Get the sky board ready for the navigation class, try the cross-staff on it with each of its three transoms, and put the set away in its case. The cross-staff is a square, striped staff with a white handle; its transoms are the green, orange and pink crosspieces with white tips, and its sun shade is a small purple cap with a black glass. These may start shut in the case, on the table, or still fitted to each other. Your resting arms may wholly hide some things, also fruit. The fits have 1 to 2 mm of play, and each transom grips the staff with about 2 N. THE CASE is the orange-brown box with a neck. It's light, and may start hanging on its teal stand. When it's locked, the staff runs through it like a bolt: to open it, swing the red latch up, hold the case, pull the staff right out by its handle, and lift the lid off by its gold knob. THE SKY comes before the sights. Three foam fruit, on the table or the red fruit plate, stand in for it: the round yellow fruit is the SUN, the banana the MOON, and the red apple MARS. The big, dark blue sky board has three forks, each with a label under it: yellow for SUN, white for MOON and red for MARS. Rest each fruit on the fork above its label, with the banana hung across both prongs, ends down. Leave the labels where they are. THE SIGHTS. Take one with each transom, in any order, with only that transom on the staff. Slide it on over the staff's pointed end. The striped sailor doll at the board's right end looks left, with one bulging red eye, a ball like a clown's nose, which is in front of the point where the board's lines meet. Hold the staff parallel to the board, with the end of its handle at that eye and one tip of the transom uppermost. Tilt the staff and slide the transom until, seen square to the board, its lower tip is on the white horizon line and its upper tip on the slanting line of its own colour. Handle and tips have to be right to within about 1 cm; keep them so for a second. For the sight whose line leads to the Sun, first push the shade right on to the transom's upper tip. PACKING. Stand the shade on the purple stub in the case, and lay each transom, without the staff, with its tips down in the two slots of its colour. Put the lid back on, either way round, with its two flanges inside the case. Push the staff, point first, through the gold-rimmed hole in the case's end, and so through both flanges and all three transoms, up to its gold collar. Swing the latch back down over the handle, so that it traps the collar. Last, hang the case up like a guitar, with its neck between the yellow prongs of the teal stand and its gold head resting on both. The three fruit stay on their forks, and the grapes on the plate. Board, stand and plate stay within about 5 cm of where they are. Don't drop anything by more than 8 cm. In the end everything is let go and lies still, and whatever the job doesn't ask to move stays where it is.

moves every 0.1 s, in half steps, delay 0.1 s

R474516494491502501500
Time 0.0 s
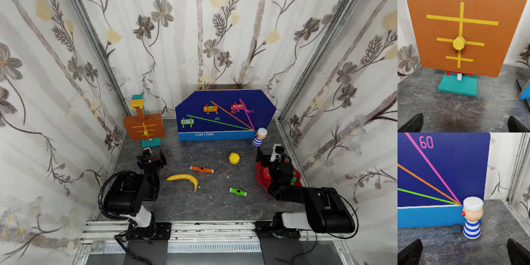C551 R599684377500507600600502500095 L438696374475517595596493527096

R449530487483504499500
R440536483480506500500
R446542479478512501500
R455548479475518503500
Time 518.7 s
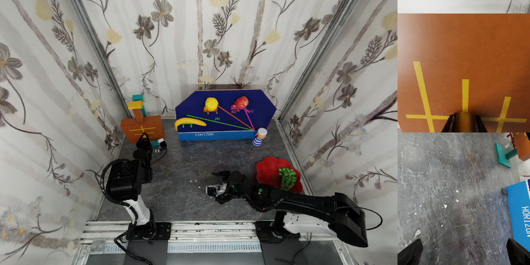C551 R522694328435562543498442581094 L428679395483495598499600505022

L499506502
hold
hold
hold
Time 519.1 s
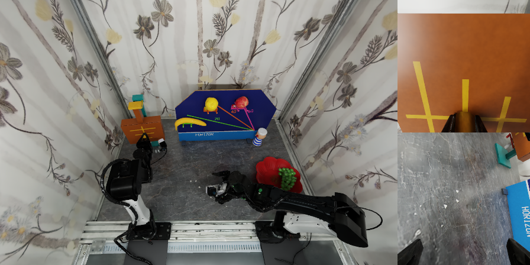C551 R522694328435562543498442581094 L428680395483496598499600504022

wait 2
L499500508
L497500516
L496500524
L496502524
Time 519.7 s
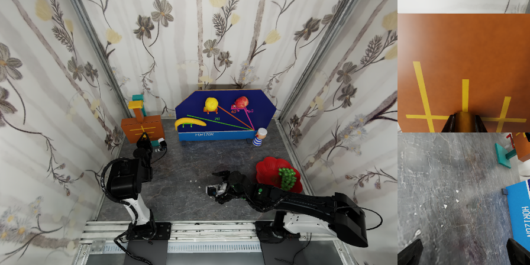C551 R522694328435562543498442581094 L427680397483496598499600504022

L496504524
L496504524
L497504523
L498504521
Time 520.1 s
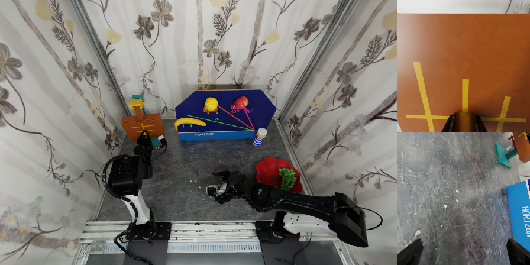C551 R522694328435562543498442581094 L427680401483495598499600504022

L497504516
L497502516
L500502515
L499502517
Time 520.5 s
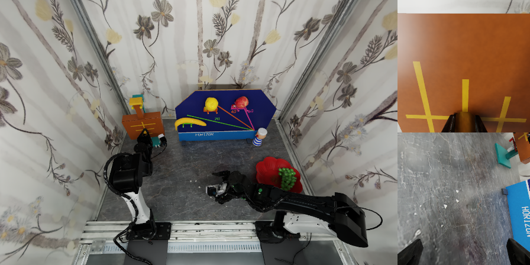C551 R522694328435562543498442581094 L426681405483496598499600504022

L500502511
L500502504
hold
hold
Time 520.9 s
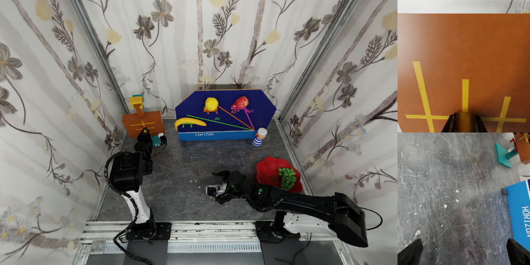C551 R522694328435562543498442581094 L426681406483496598499600504022

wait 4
L502504501
L502510501
L502516501
L503518499
L503514499
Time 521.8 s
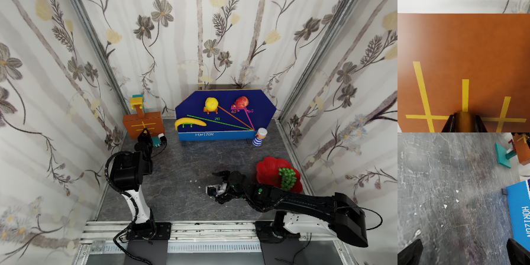C551 R522694328435562543498442581094 L426683406483498598500600502022

L503508497
L503508497
L503510497
L503510497
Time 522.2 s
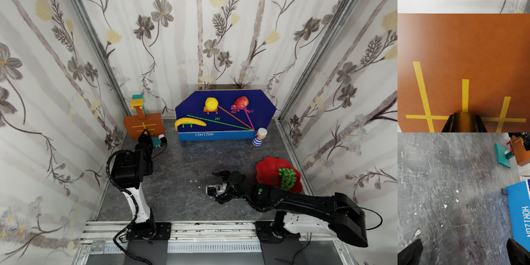C551 R522694328435562543498442581094 L426685407483497598500600503022

L503510497
L503508497
L503508497
L503508497
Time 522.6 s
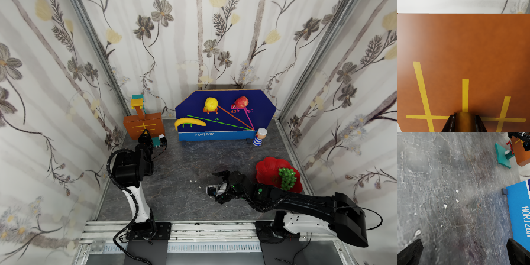C551 R522694328435562543498442581094 L426685407483496598500600504022

L503508497
L503508497
L503508497
L502508496
L502508496
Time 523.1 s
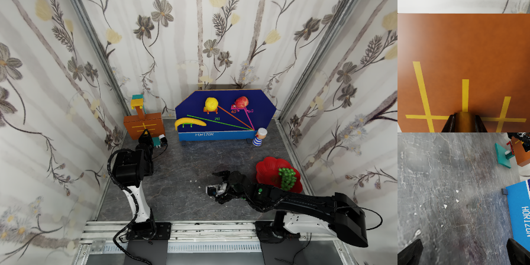C551 R522694328435562543498442581094 L426685407483495598499600505022

L502508496
L500508496
L499508497
L499508497
L499508497
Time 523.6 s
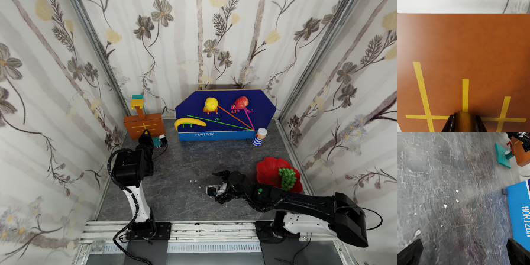C551 R522694328435562543498442581094 L426685406483494598499600506022

L498508499
L500508500
L500506500
L500506500
L500506500
L500506500
L500506500
L500506500
L500506500
L500506500
L500506500497500501514
L500504500497500501506
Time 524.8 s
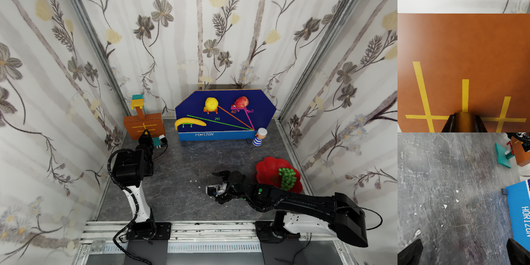C551 R522694328435562543498442581094 L426685406483494598499600506022

L500504500498500499505
hold
L500502500498500499524
L500502500498500499524
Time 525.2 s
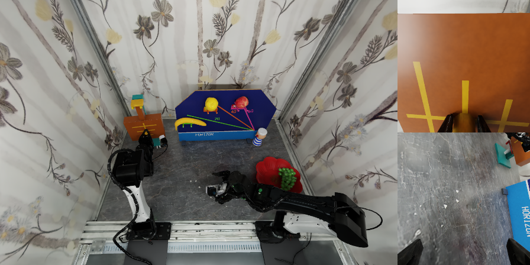C551 R522694328435562543498442581094 L426686406483495598499600505033

L500502500498500499514
hold
hold
hold
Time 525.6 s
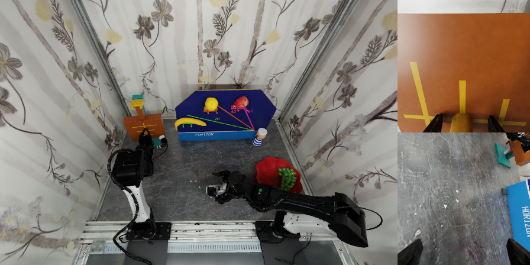C551 R522694328435562543498442581094 L426686406483496598499600504051

L500496500
L500496500
L503496482
L507498464
L509492447500500500500
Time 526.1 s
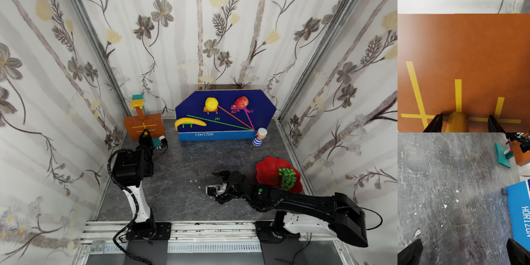C551 R522694328435562543498442581094 L426688405483498598499600502052

L511472444
L511468442498500499523
L509462447496500500523
L509458454496500500512
